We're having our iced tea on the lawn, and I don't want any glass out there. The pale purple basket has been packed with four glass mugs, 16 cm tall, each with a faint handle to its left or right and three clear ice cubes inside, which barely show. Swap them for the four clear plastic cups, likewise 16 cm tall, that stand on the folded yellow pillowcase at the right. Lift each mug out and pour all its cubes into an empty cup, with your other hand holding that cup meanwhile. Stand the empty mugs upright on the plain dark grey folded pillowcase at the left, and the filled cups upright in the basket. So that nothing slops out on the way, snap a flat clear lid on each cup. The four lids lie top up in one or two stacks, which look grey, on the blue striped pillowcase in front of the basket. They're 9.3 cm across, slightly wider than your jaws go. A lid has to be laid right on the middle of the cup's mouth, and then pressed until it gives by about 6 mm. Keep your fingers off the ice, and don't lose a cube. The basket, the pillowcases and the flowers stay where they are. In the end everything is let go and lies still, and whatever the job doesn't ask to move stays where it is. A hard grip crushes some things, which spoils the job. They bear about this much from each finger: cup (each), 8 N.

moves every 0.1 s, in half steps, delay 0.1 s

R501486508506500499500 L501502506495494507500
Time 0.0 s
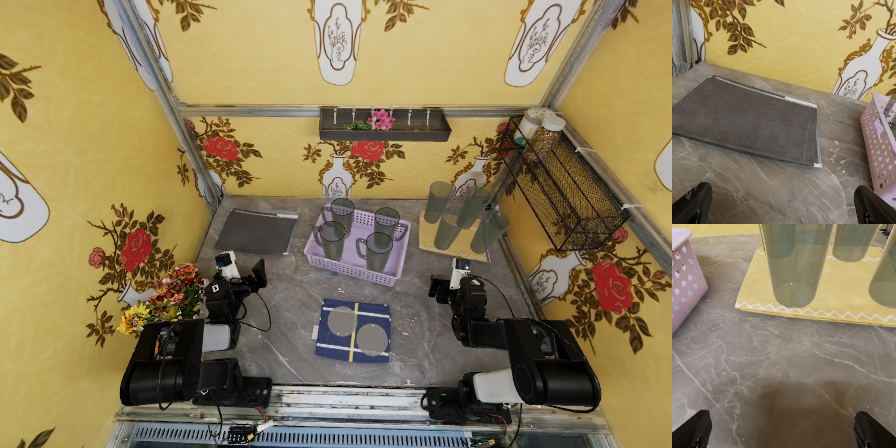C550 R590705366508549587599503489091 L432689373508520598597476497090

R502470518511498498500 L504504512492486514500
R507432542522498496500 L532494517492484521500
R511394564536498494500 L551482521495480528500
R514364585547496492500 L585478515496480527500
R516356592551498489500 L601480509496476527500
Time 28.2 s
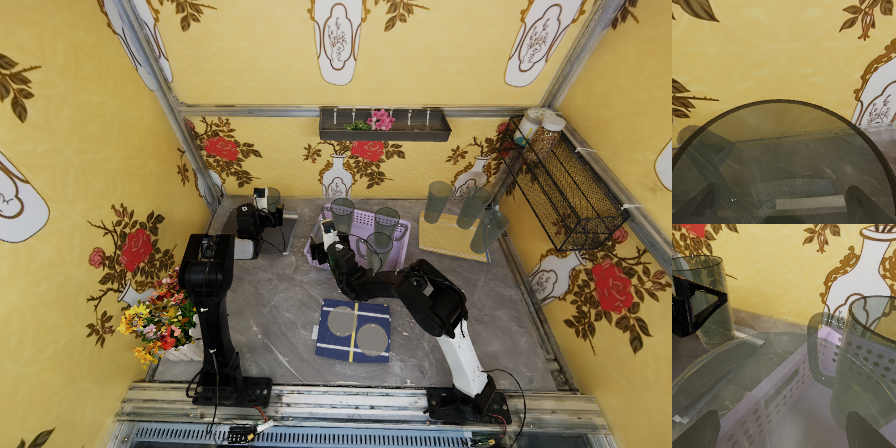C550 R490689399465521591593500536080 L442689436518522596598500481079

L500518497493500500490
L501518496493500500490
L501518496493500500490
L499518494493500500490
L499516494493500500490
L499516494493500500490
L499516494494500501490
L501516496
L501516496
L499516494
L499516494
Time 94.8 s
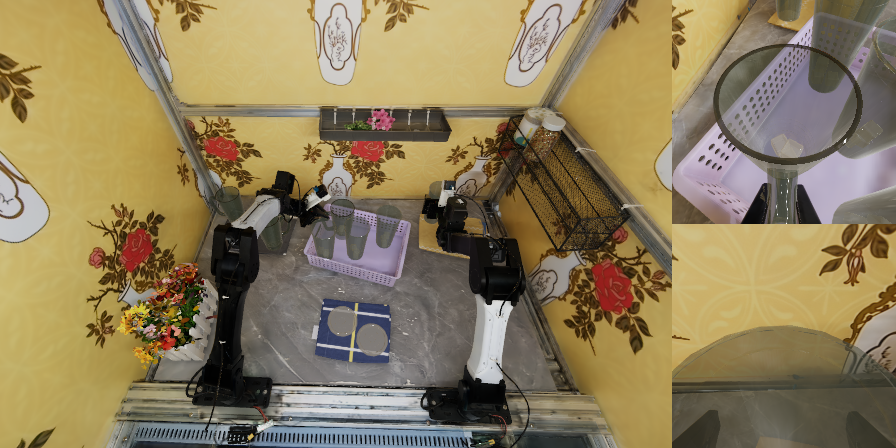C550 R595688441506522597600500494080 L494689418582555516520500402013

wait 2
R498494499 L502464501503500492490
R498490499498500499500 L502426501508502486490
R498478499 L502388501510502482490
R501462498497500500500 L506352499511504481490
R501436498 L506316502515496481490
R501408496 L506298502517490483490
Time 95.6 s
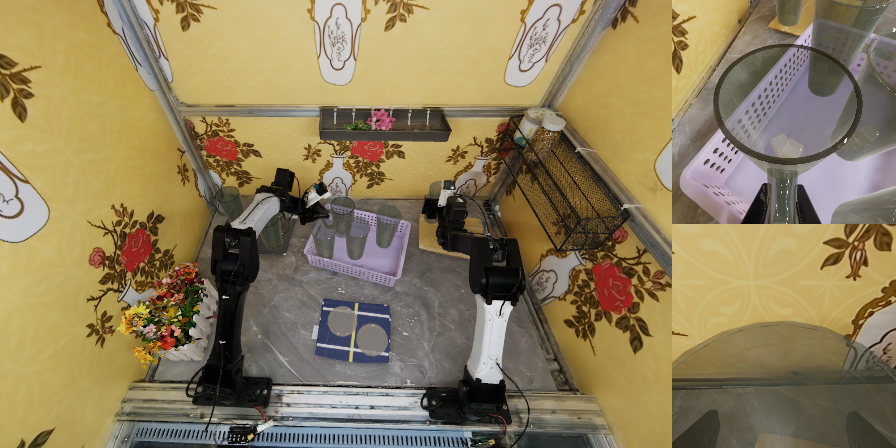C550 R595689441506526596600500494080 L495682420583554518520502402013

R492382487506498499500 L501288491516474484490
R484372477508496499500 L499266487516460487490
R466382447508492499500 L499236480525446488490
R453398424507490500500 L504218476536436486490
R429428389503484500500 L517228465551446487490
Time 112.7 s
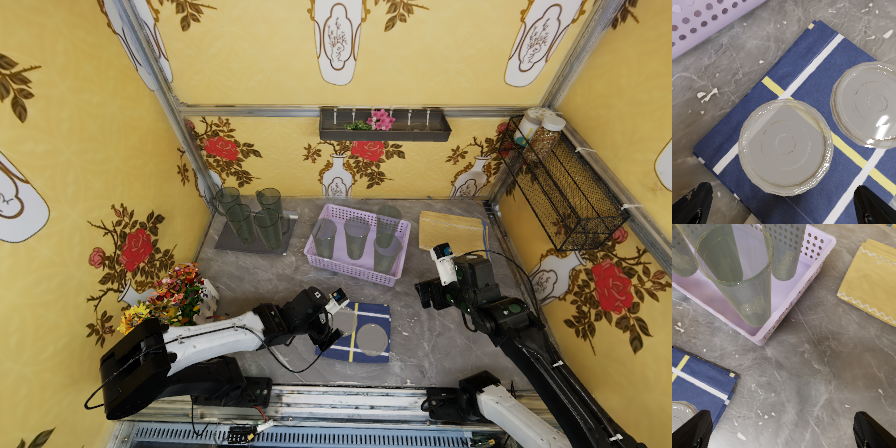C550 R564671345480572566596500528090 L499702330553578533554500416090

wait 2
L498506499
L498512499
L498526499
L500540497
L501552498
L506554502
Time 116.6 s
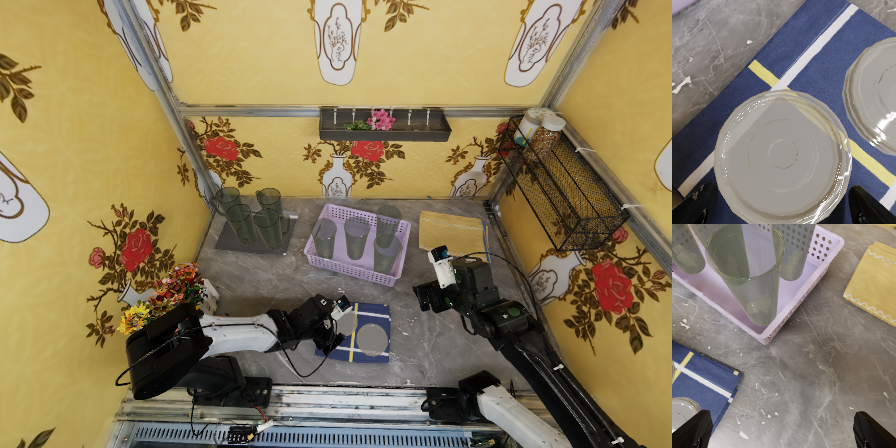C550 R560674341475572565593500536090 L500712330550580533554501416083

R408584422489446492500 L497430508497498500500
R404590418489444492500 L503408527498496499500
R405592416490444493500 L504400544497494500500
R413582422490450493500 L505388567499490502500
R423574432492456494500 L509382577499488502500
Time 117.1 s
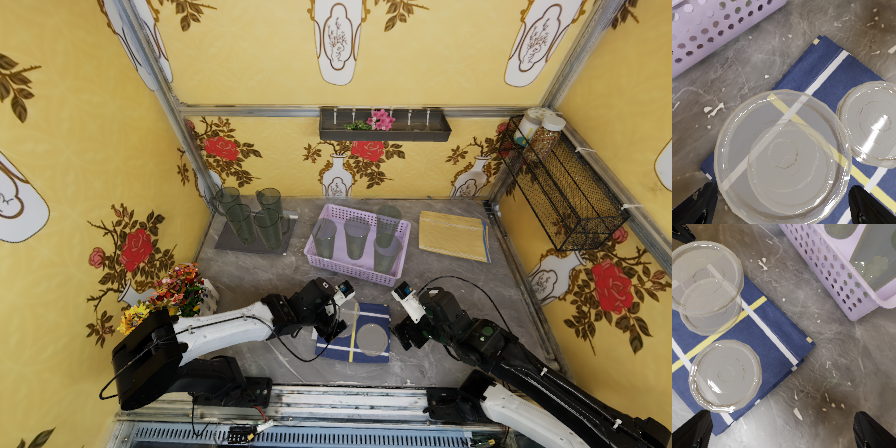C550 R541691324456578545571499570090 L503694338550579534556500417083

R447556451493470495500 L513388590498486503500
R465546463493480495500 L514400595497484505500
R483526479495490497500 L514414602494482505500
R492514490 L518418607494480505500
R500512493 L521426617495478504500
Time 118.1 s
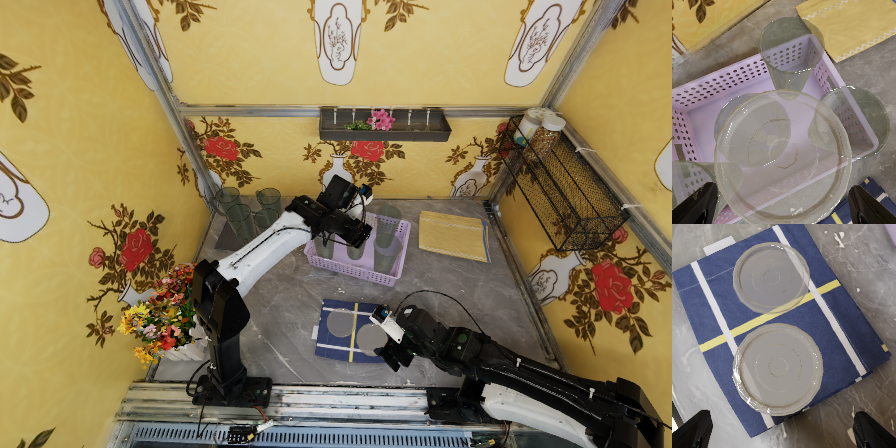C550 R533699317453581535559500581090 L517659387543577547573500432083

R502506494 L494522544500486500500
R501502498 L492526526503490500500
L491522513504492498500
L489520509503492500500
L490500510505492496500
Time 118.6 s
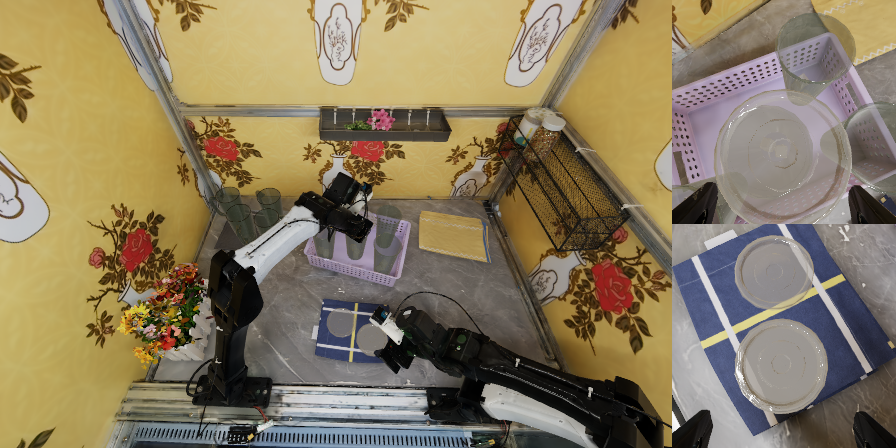C550 R533700316453582534559500581090 L516668390539581544575500434083

L492482514509492494500
L492480514509492494500
L494478513509492494500
L494476513509492494500
L492478511508494496500
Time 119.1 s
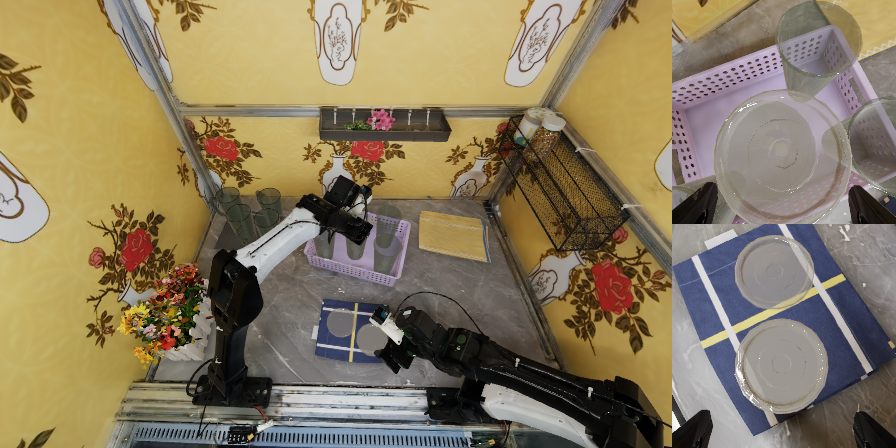C550 R533700316453582534559500581090 L517669390539580545576500435083

L491476509506494495500
L493476507506496495500
L495480504505498496500
L499488502
hold
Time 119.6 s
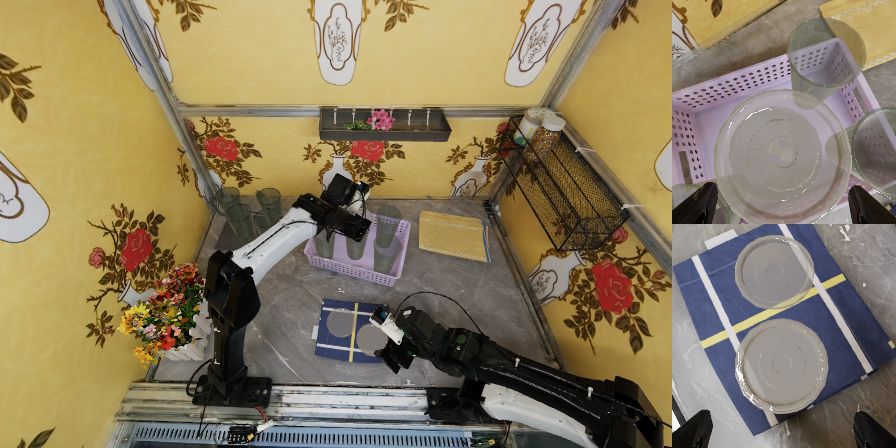C550 R533700316453582534559500581090 L516666392540578549577500437083

L501506498
L501506498
L501504498
L501506498
L501506498
L501504498
L501504498
L501504498
L501504498
L501504498
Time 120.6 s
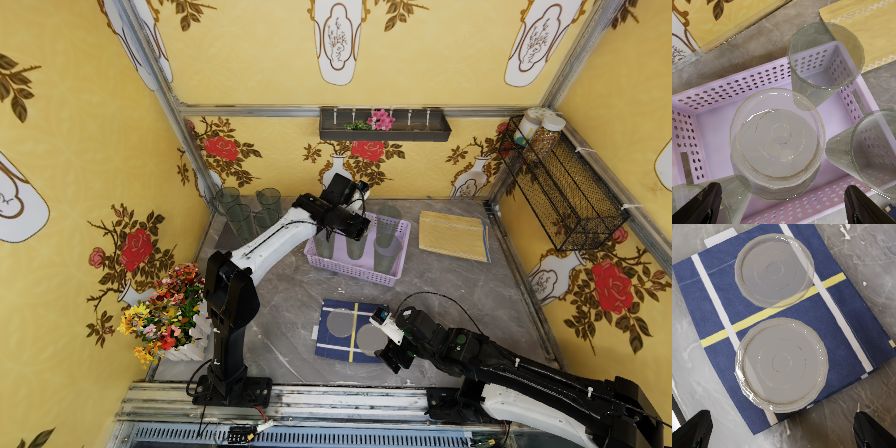C550 R533700316454582534559500581090 L516665392540578549577500437077

L500504500
L500504500
L500500500
hold
hold
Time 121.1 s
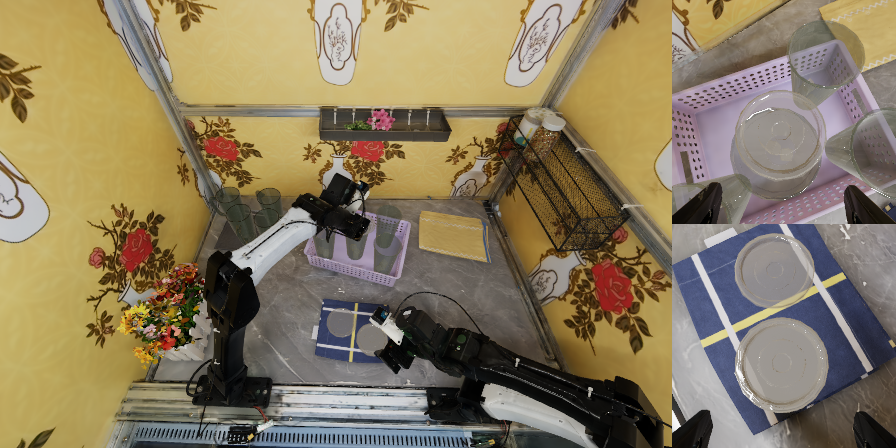C550 R533700316454582534559500581090 L515666391539578548577500437077

hold
L502498504
L502498504
hold
L502504501
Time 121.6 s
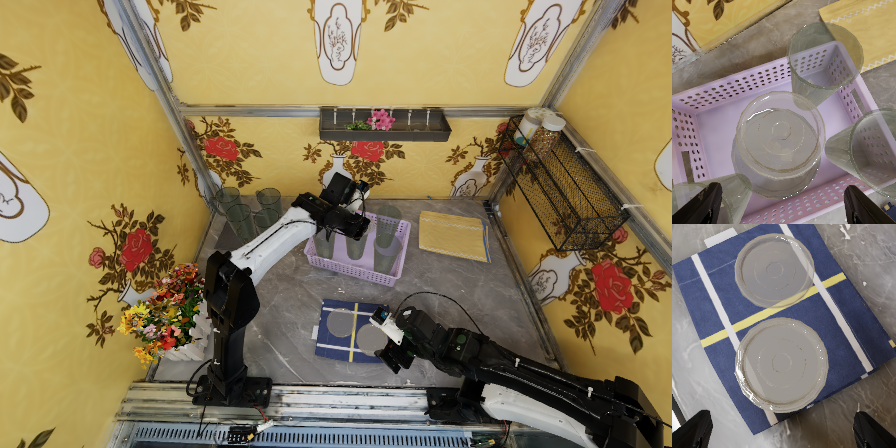C550 R533700316454582534559500581090 L515665391540578549577500437077

L499506502
L499506502
L500506500
L500504500
hold
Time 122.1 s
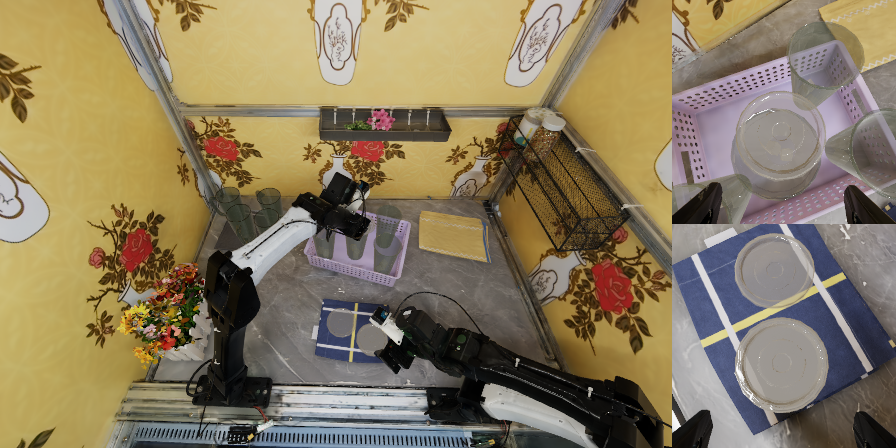C550 R533700316454582534559500581090 L516665392540578549577500437077

hold
R500492507500494500500 L501504488
R500482514497490500500 L500506476503502500500
R501454544498486503500 L498514443500508500500
R497428567499482504500 L495512416502512501500
R496406593501476508460 L497500386505518496514
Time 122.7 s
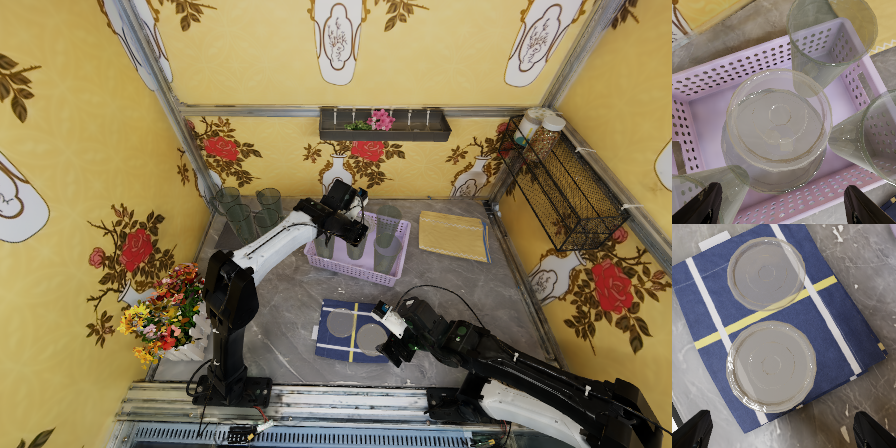C550 R535695323453582532559502581090 L513674386536583543576500436077

R498398601503470509460 L500498374509522494513
R502400609503466509460 L490518371506522495508
R502402609503464509460 L485538378505522496500
R504410610502462511460 L478558382504522498500
R505416611502460511479 L476564384502522497500
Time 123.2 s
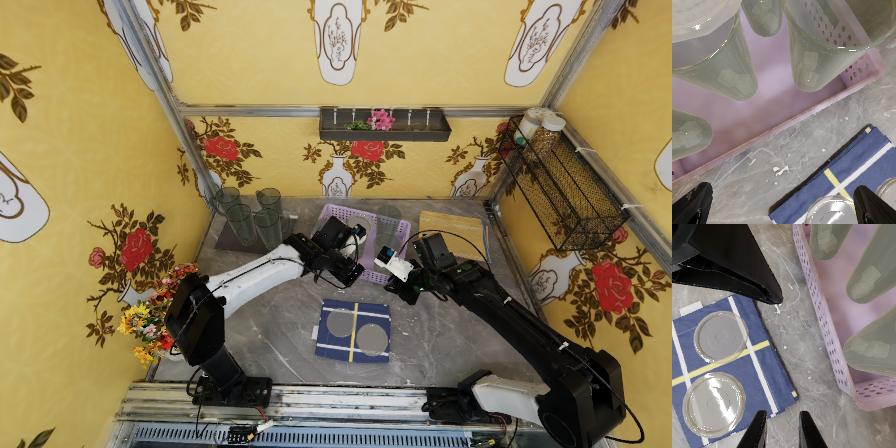C550 R536674352445578530551502586002 L508684359539585536567501425090

R509434613499460512500 L474564387503522495500
R508446618499462512500 L475562390503520495500
R508470618499466512500 L478554402505518493500
R508486618499468512500 L480548413502516494500
R502504599499474509500 L487532438503510492500
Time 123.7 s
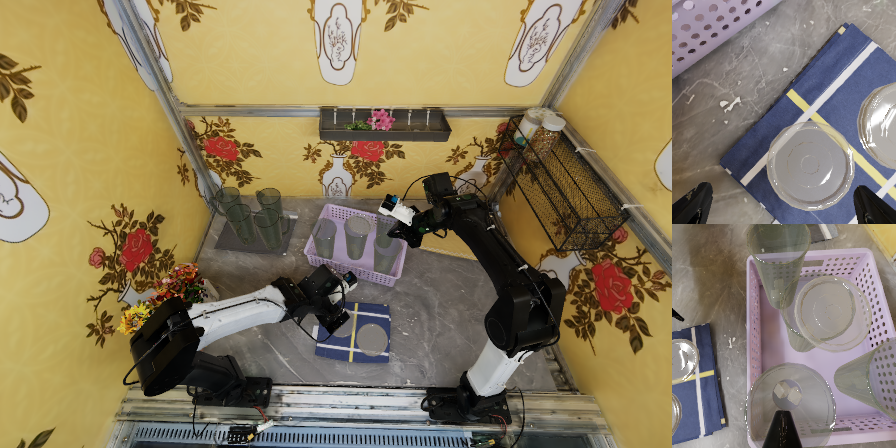C550 R539663384437574524536500593000 L499702336539588527556501417090

R497516581499478509500 L492522453502506494500
R488528538497484508500 L501504474503502492500
R484530516498490506500 L504496488503500492500
R487526498497494505500 L505490496503498492500
R486526495495494504500 L503492495503498492500
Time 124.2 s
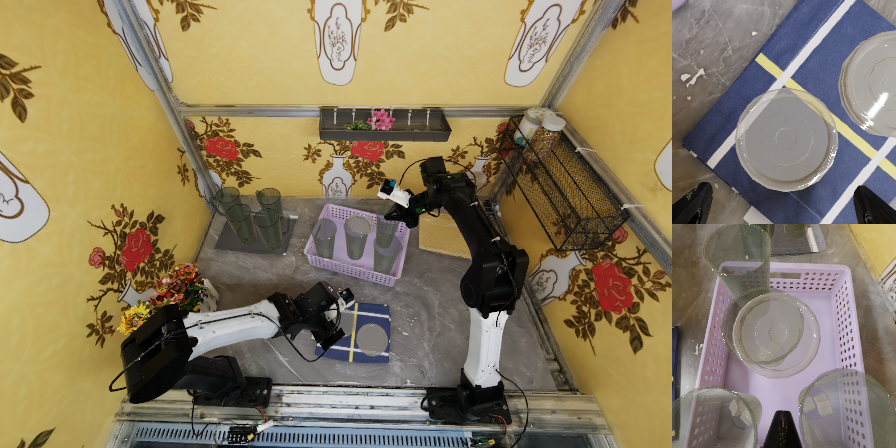C550 R539667397434572521529499596000 L498705331540588526552501415090

R489518495495496504500 L502492494502498494500
R492516494495496504500 L500492493502498494500
R492516494495496504500 L501494496
R492516494495496504500 L500498497
R492516494495496504500
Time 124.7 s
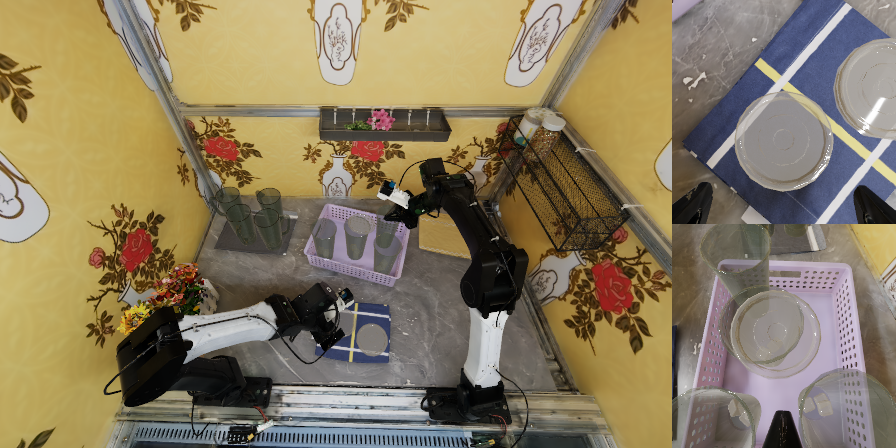C550 R539667397434572521529499596000 L498704330542587527553500415090

R492514494495496504500
R493512495495496504500
R495510497
R497506498
hold
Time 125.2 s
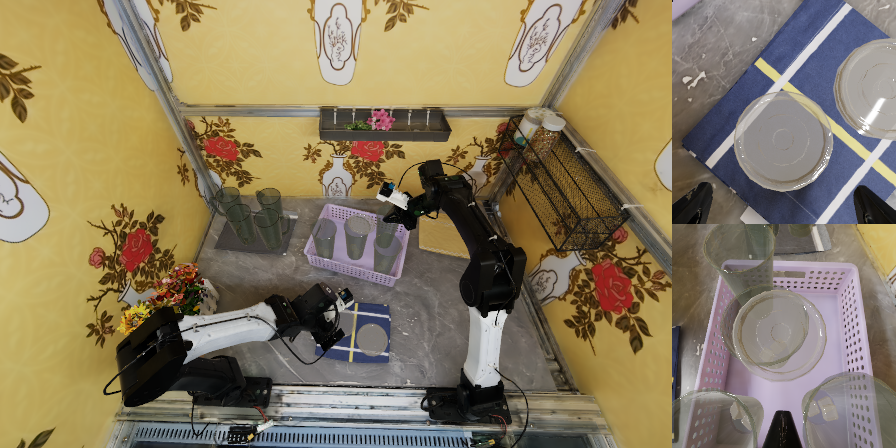C550 R538669396432571518527501596000 L498704330543587527553500415090

hold
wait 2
R500506497 L500506500
R498510499 L500512500
R496520499 L502524501
R493526503 L503536502
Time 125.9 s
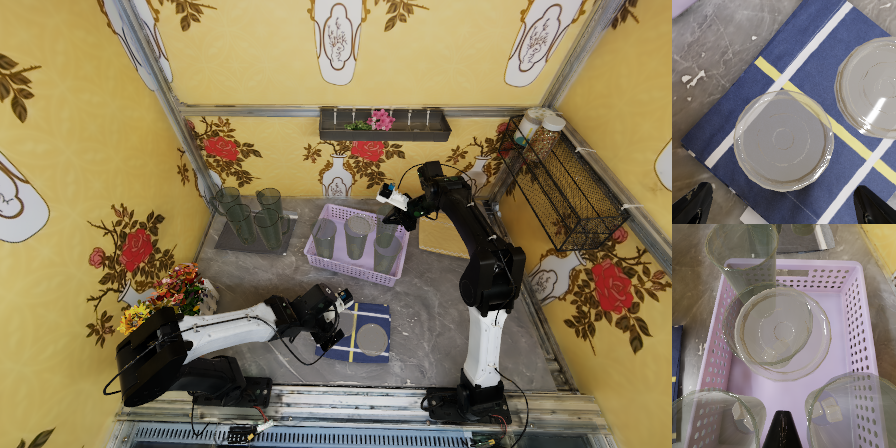C550 R538671396432572517527503596000 L498705330543586527553500415090

R491530506 L508546506
R489528509507502500500 L511552508
R490518510509502501500 L515542510
R491510513509502501500 L518530513
R494494515510504500500 L516520511
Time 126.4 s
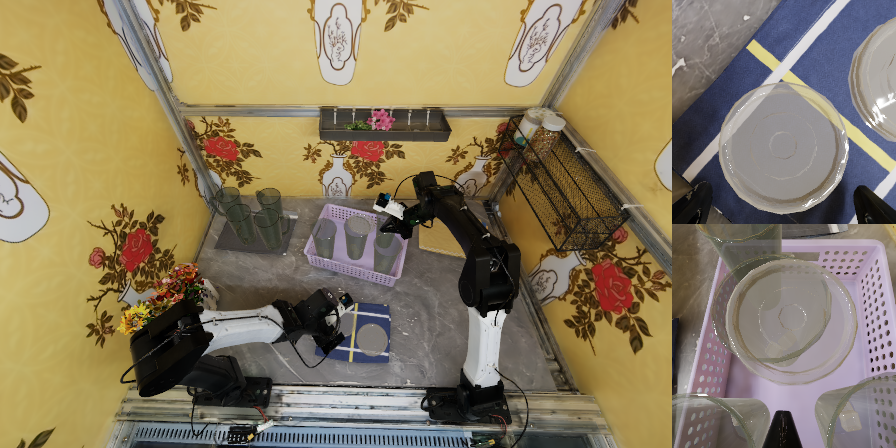C550 R536680395432572514526505596000 L499713330542587526553500415090

R495490514509504501500 L513516509
R497492508507504500500 L508512506
R498490506 L505512503
R499486504 L502510501
R500482507504504501500 L500512500
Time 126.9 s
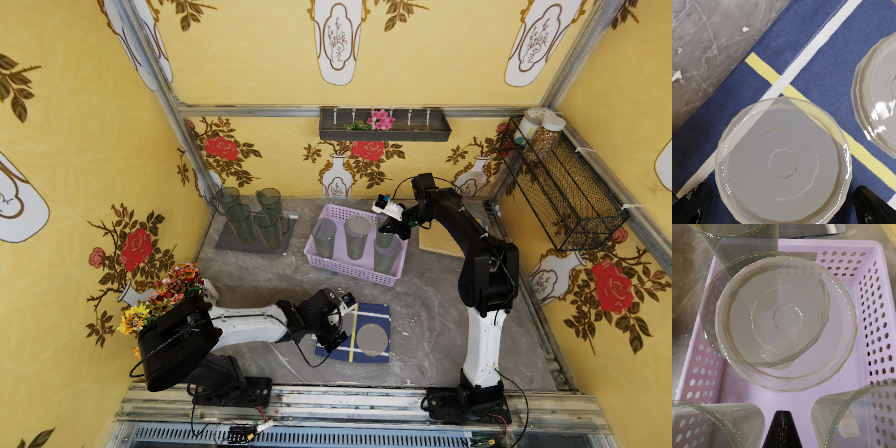C550 R536681396432572516526503597000 L501714332544586527553500415090

R499482504 L500510500
R499482504 L500512500
R500484503 L500510500
R502484501 L500504500
R502484501 L498504499
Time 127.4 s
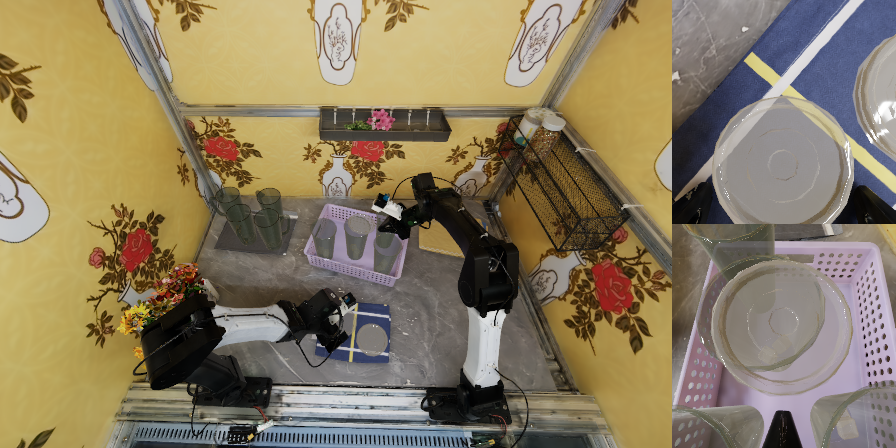C550 R536681396432571517527504596000 L501715332544586528553500415090

R502488501 L497504498
R502494501 L497504498
L497504498
L495504497
L495504497
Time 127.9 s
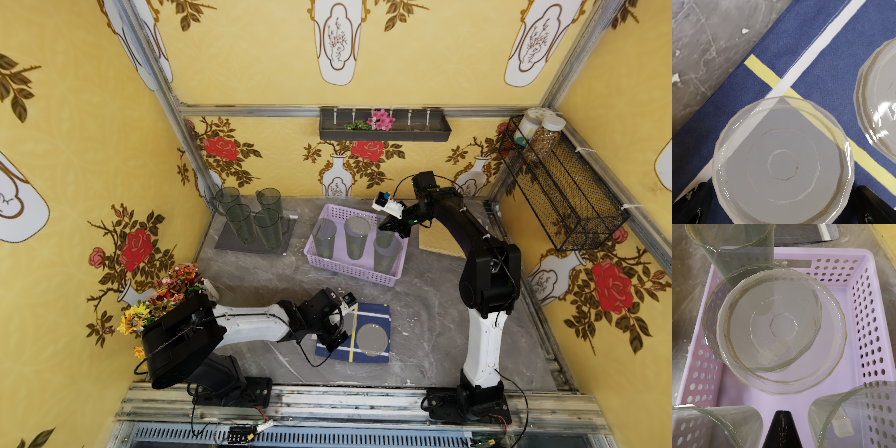C550 R536679396432571518528502596000 L502715332543586528553500415090

L495504497
L495504497
L495504497
L495504497
L495504497
L495504497
L497502498
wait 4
L499502502500500500487
R497500500 L500502503500500500487
R494500501 L500502503500500500489
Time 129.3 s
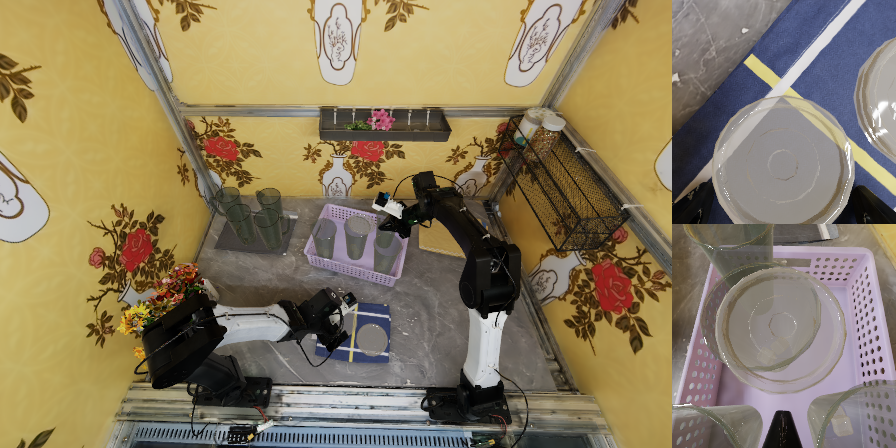C550 R536679396432571518528502596000 L502715332543586527553500415088

R491500503 L502502501500502500489
R488500504 L502502501502502501489
R485500507
R485502507
R487504508
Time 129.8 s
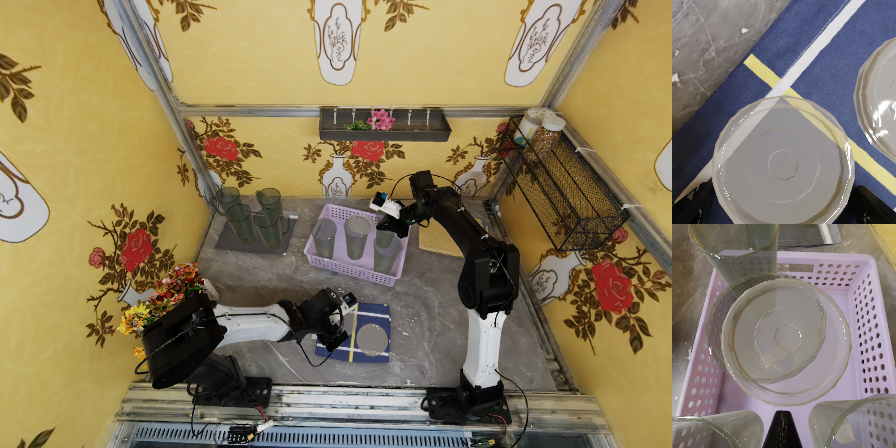C550 R533678396432571518526501596000 L502715332543586527553500415088

R493508507
R495512507
R498514506
R498514506
R498514506
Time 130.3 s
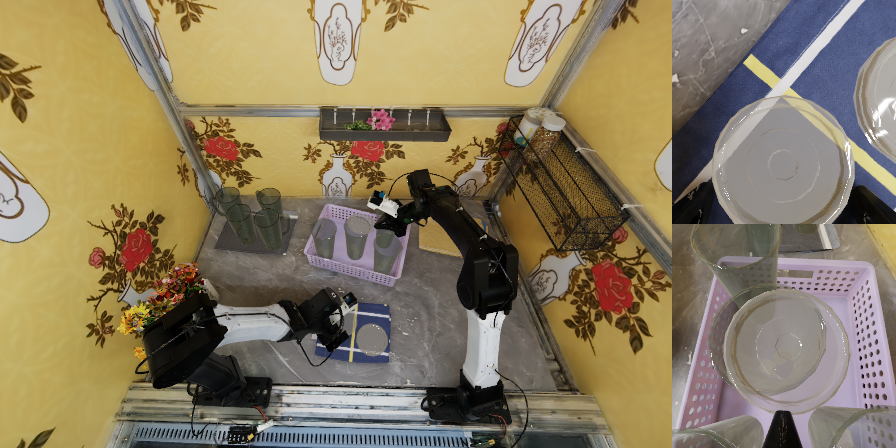C550 R532677396432571518527501596000 L502715332543586527553500415088

R498514506
R501512506
R504512505
R509504501
R512494501
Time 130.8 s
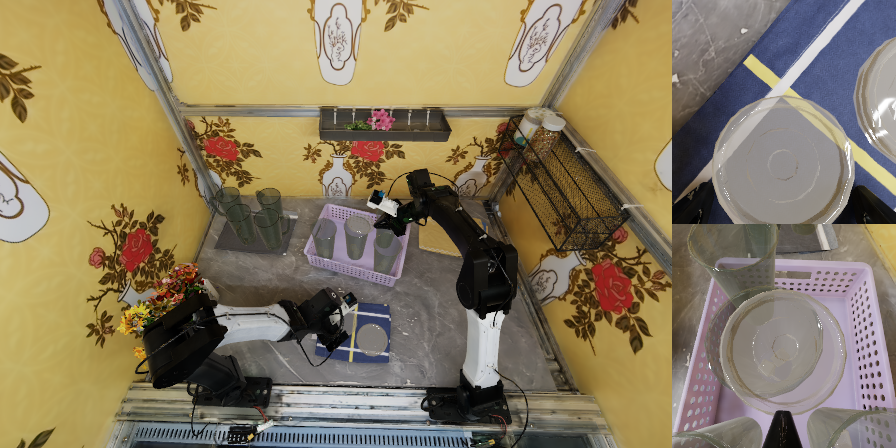C550 R532677397432571519527500596000 L502715332543586527553500415088

R512482501
R513478499
R508484506494504501500
R502494511492508501500
R494506525491514503500
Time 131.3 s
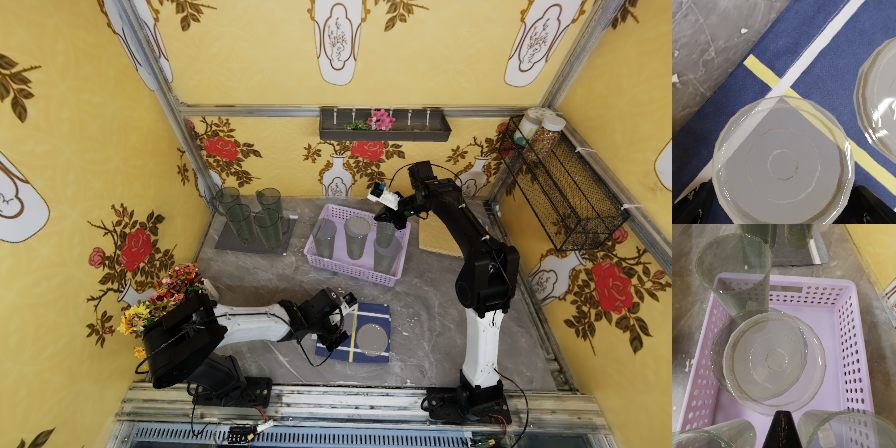C550 R531669399431569522528497596000 L502715332543586527553500415088

R488514538492518504500
R486520549494522505500
R478518556497524508500
R476512556500522507500
R478508556501520508500
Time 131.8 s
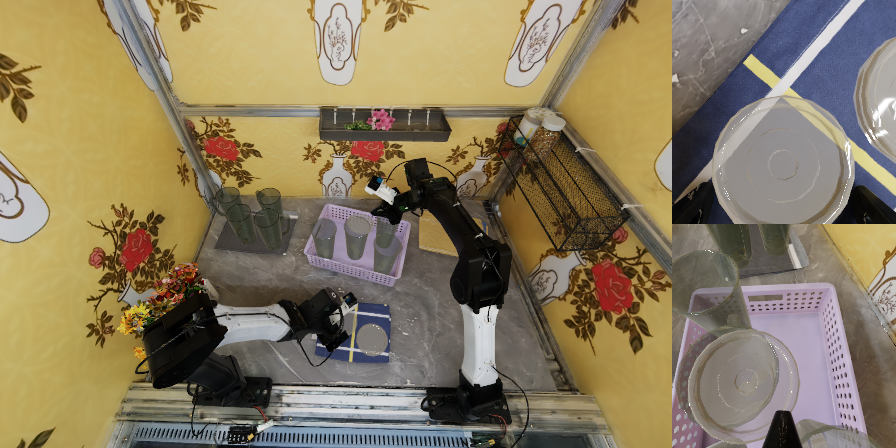C550 R528671407432568528539501592000 L502715332543586527553500415088

R485506546503516507500
R492506536501514506500
R496506524500510503500
R499506516502506501500
R499508512
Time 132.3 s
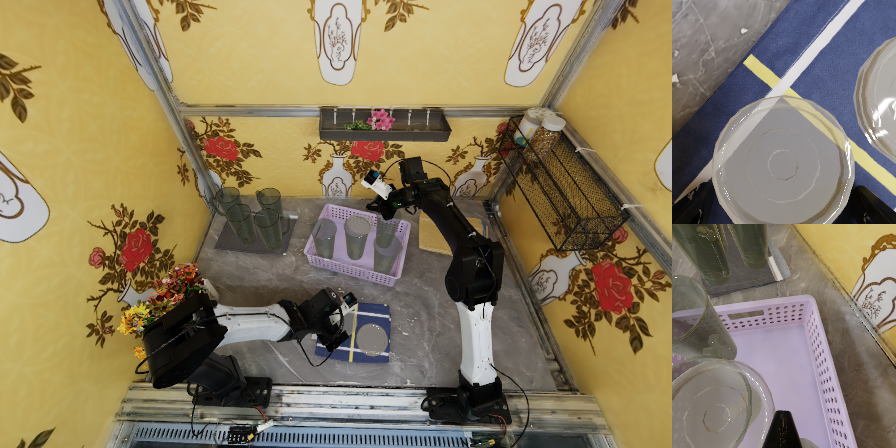C550 R526671412432565534546502589000 L502715332543586527553500415088

R500508510
R500510507
R500510507
R501510506
R500508503
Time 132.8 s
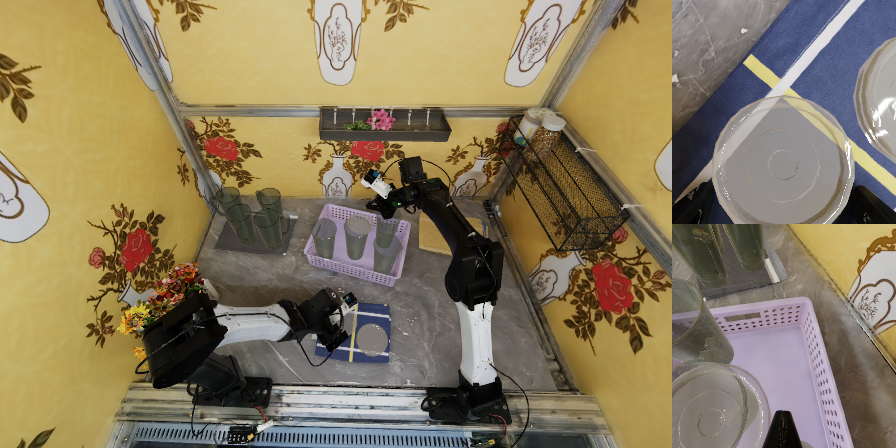C550 R526671413433565535547501588000 L502715332543586527553500415088

R502506501
R500502500
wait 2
R501504498497502498500
R501506498496504495500
R502510497492508490500
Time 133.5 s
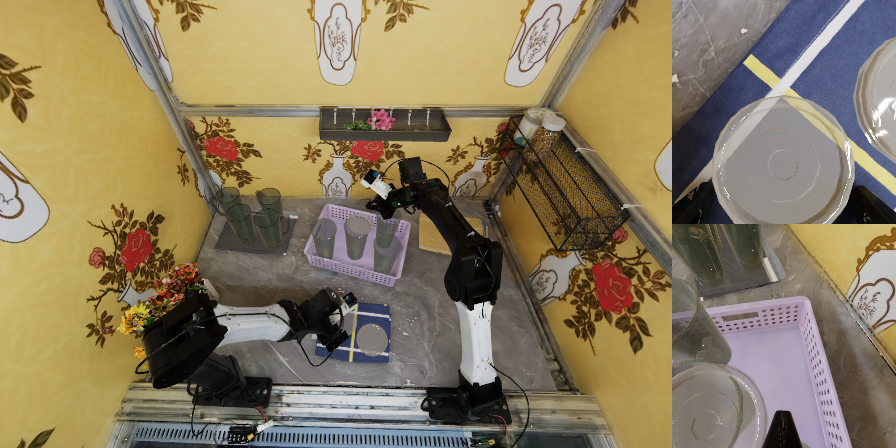C550 R526672414433566535547501588000 L502715332543586527553500415088

R503510495489512485500
R505512493487514481500
R507518493485514480500
R510526490484512481500
R512532489484510484500
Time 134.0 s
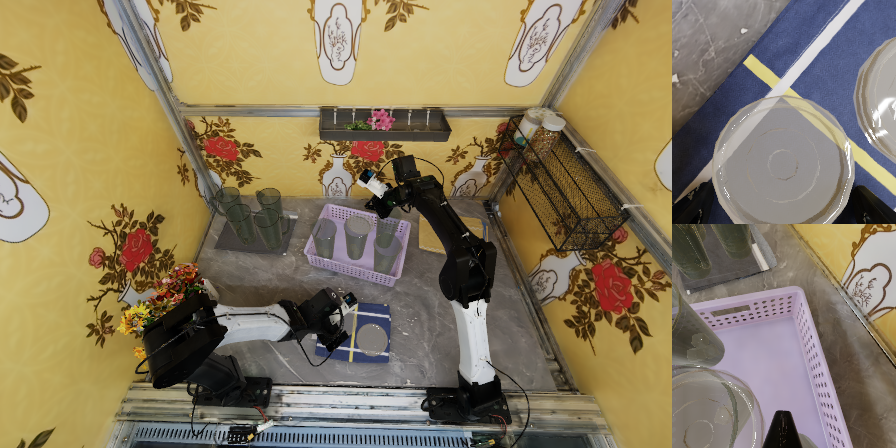C550 R525673415442573537553499585000 L502715332543586527553500415088

R514532488488508486500
R510526490490506490500
R507518490493504493500
R504516491493502495500
R504516491493500495500
